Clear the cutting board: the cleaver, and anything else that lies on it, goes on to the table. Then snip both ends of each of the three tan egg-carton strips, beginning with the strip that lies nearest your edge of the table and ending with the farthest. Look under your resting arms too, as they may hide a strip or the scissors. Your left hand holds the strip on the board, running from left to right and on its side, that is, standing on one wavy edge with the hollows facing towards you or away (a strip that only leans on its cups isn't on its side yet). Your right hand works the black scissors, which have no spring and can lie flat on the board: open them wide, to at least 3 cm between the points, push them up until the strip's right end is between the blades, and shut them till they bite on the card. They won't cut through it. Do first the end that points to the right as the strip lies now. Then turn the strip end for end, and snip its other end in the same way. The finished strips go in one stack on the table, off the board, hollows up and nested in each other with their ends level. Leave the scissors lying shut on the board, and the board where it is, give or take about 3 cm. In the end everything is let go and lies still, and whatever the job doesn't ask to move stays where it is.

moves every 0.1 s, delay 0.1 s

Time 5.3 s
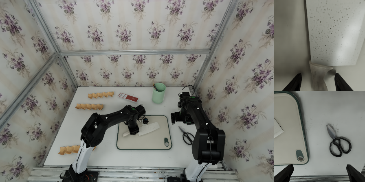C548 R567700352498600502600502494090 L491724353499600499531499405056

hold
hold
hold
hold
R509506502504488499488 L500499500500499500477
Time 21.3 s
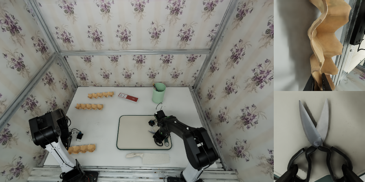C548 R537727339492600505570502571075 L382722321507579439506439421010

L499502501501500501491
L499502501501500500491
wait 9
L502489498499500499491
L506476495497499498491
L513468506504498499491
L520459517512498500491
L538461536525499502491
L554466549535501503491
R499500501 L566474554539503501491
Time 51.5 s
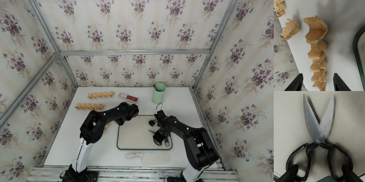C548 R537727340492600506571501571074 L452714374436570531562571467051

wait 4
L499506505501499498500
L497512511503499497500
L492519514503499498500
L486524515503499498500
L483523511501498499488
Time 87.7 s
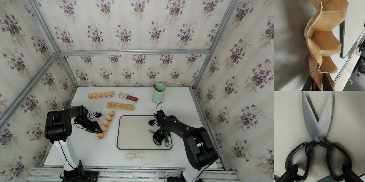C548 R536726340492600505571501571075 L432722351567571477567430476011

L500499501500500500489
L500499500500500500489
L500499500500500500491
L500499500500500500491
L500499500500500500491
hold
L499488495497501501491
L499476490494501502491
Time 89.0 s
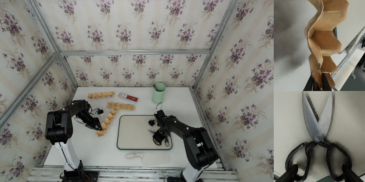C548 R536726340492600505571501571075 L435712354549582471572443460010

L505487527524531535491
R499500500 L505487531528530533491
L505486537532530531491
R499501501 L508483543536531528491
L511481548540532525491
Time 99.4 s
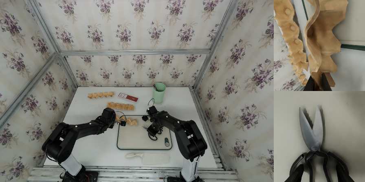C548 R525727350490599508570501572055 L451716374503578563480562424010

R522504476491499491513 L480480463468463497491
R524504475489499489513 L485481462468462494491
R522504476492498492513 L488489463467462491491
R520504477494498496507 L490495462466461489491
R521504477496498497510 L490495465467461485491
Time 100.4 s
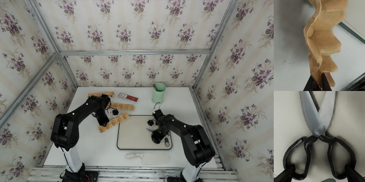C548 R537727339495600503570501571084 L440709356507598482557481420010

R503498493503500504500 L502495486482466468491
R500497497502500503500 L502499488484467466491
R495497502501500502490 L499504487486468466491
R492497504500500502490 L496506490490468466491
R492497505500500502494 L496515494494474474491
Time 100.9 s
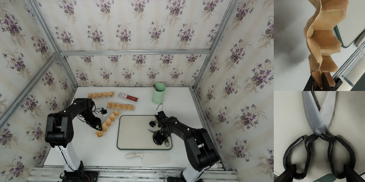C548 R538727338494600505570501571075 L433711348550581470570442459010

R494498505 L496523500499481481491
R495500501 L501525503501489489491
R496501499 L503523503501494494491
R496500499 L504513506503497497491
R496500499 L502506509504497498491
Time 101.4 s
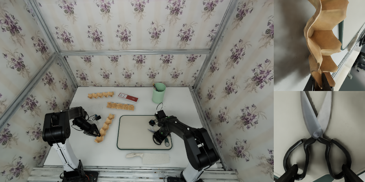C548 R537726340493600507571500571075 L431721344565571472566429475010

R497500499 L501502509504497499491
R497500499 L501501508503497499491
L501500507503497499491
L501500506502497499491
L501500505502497499491
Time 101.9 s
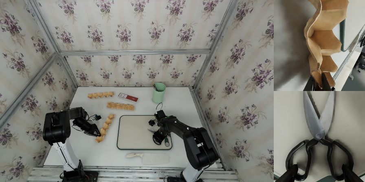C548 R536726340492600506571502571075 L431721345565571474566430473010

L501499504501497499491
L501498503
L500498502
L500498501
hold
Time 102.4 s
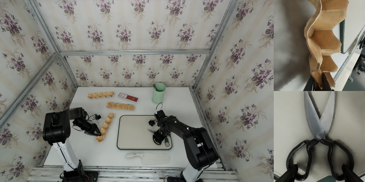C548 R536726340492600505571502571075 L431721346567571476566429475010

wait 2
L501498500501500500515
L501497500500500500515
L502497498500501500528
L502496497500501500517
L499491494498502500509
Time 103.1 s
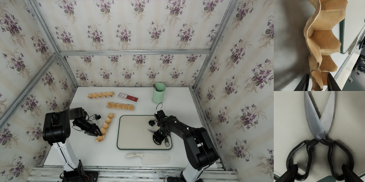C548 R536726340492600505571502571075 L431721346567570476566429475039

L497486492497503500500
L489474496496502502500
L480464503498500504500
L482463513503498516500
L490466516506496526500
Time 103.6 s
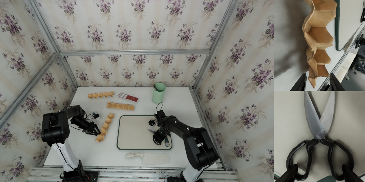C548 R536726340492600505571502571075 L427712349564574479571433477039

L502475518509495538500
L510482523513493547500
L511490525515492552506
L508492528517491553506
L504493528519490554506
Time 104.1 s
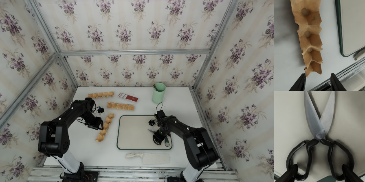C548 R536726340492600505571502571075 L438706352517598490593481468045

L503491527520491554500
L504491527521492554500
L505493527520492554500
L507496527520494553505
L511497527521496552505
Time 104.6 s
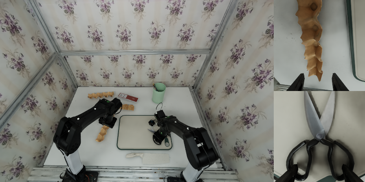C548 R536726340492600505571502571075 L450707358459591508586541471050

L510503526519499542500
L508508525516502533500
L494509519511502521500
L484510516507501513500
L485504511505501508500
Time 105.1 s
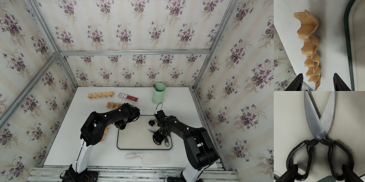C548 R536726340492600505571502571075 L454714362436575516571565475051

L489502510504501507500
L495499510505502506500
L497498509505503506500
L497498509504503505500
L497498508504503505500
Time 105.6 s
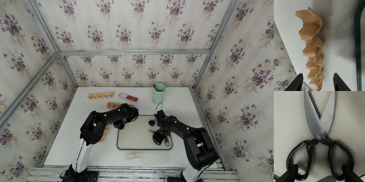C548 R536726340492600505571502571075 L452715363435574516570567476051

L497499507503502505500
L498500505502502504500
L499501503502501503500
L500499502
L501498501
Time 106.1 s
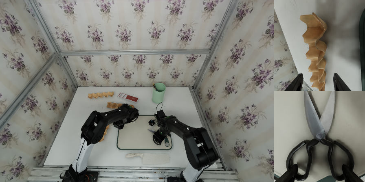C548 R536726340492600505571502571075 L451715365432571519567571476051

hold
hold
hold
L499506505501500498500
L497512510502500497500
L491518510
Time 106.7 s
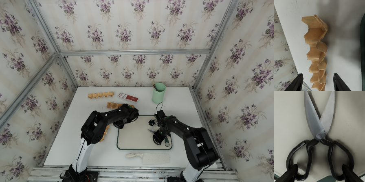C548 R536726340492600505571502571075 L451715366433571521568570478051

L482523509
L479522503498499501488
L482518500497499502488
L490511499498500502493
L494508498
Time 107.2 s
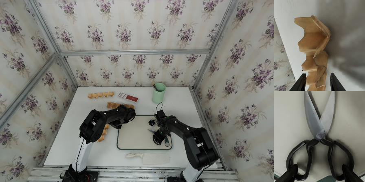C548 R536726340492600505571502571075 L446722368433571519569570480040

L495506498
L496504498
L495504497497501501500
L496503498
L497502499
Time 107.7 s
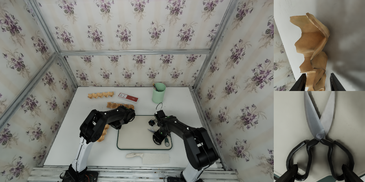C548 R536726340492600505571502571075 L445723367432571519568571479040

hold
hold
hold
hold
L500501499500500500488
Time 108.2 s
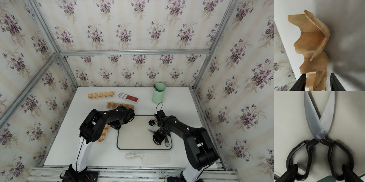C548 R536726340492600505571502571075 L444723367432571519567571478040

L500501499500500500488
L500501499500500500484
L500500500500500500490
L500500500500500500489
L500500500500500500494
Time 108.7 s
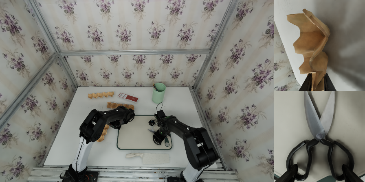C548 R536726340492600505571502571075 L444723367432571519567571478017

L500500500500500500492
L500500500500500500495
L500500500500500500489
L500501500500500500490
L500501500500500500491
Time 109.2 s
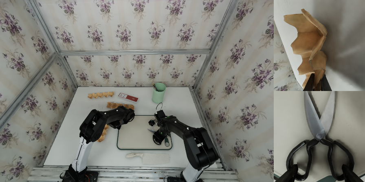C548 R536726340492600505571502571075 L444723367432571519567571478010

L500500500500500500491
L500501500500500500491
hold
L498489495498499500491
L496478489495498501491
L501469487494492494491
L509461488494486486491
L522462497498476472491
L530467501499469463491
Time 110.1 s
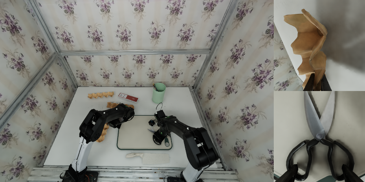C548 R536726340492600505571502571075 L446718366437577508575563480010

L534472506503466458491
R500500501 L538475509505466456491
L540477511508466456491
R499500501 L543475516513466454491
R499500501 L543472522519466454491
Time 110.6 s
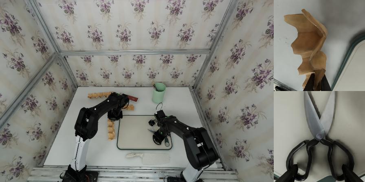C548 R536726340492600505571502571075 L454713372479598494596522520010

R499500501 L542471524522466455491
R499501501 L540470528526466457491
L540469532529466458491
L536465535533465460491
R499500501 L534460538537464462491
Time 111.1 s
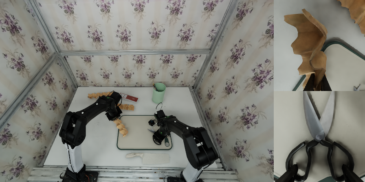C548 R536727340492600505571502571075 L460710374518597518578475557010

L532456539541463463491
R498500501 L531453539545463465491
R499501501 L531455534546464468491
L528455531547464469491
R499501501 L528463524542469474491
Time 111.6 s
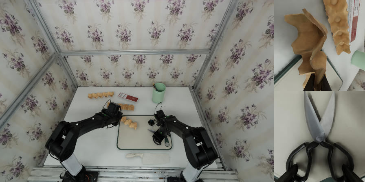C548 R536727340492600505571502571075 L466711376525575562539434564010

L529470517536474479491
L535482511525484485491
L537497504514493490491
L527497503509498492491
R499501501 L519493505507500493491
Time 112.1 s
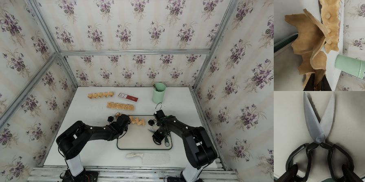C548 R536727340492600505571502571075 L478715374520556580523418552010

L512491507507500494491
L510493507506500495491
L507498504504500497491
R499500500 L505503502502501499491
L504502501
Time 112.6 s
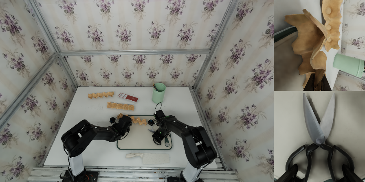C548 R535727341492600505571502571075 L479716376521553582520416550010

L503501500
L503500499
L503500498
L503500498
L502500498
L502500499
hold
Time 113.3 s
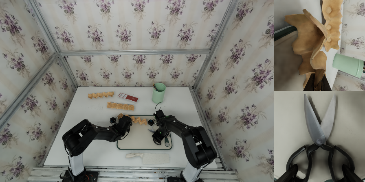C548 R535727341492600505571502571075 L479716376521553582519415549010

R499501501
R498504503
R496505504
R494507505
R494506505
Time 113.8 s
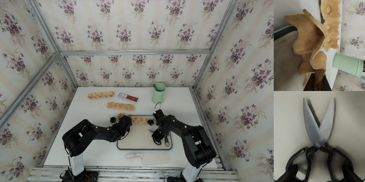C548 R534727342492600505571502571075 L480716376521552582520415549010

R493507505
R493509505
R492507506
R490506508501499501500
R488504510
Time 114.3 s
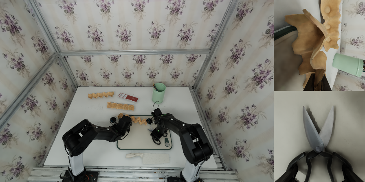C548 R532727344492600505570502571075 L480716376521552582520415549010

R487504511502500502500
R487504512502500502500
R490503508
R491502507
R491501507501500502500
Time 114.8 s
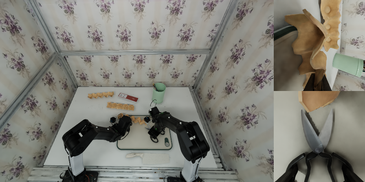C548 R528727348491599507570501571075 L480716376521552582520415549010

R491501507
R491503507501500502500
R491505507501500503500
R491506507
R492506505
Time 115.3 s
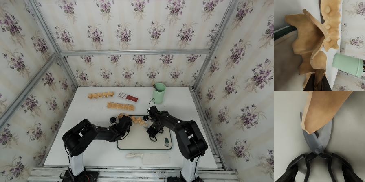C548 R526727350490599508570501571075 L480716376521552582520415549010

R493506504
R495507502
R496509501
R496509500
R500500500500500500500
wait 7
R500500500500500500486
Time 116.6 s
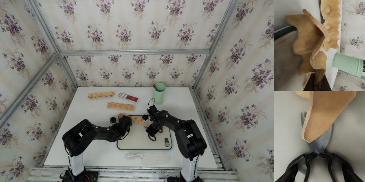C548 R525727351490599509570501571075 L480716376521552582520415549010

R500499500500500500485
R500499500500500500488
R500499500500500500495
R500499500500500500477
R500499500500500500479
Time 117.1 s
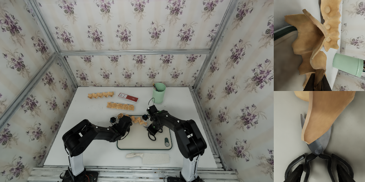C548 R525727352489599509570501571042 L480716376521552582520415549010

R500500499500500500488
hold
hold
hold
R500500499500500500482
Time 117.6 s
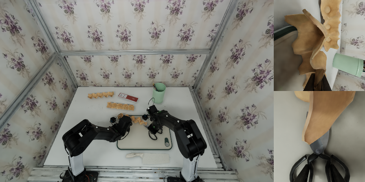C548 R525727352489599509570501571032 L480716376521552582520415549010

R500500499500500500482
R500500499500500500489
R501500499500500500489
R501500500500500500489
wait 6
R500500499500500500514
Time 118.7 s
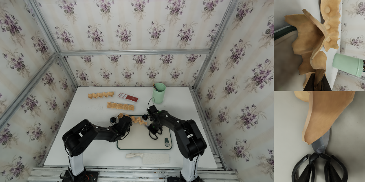C548 R525727352489599509571501571029 L480716376521552583520415549010

R500499499500500500510
R500499499500500500524 L501500500500501500491
R500499499500500500516 L503500499500502500491
R501499499500499500510 L490499502499504501491
L476497504498505502491
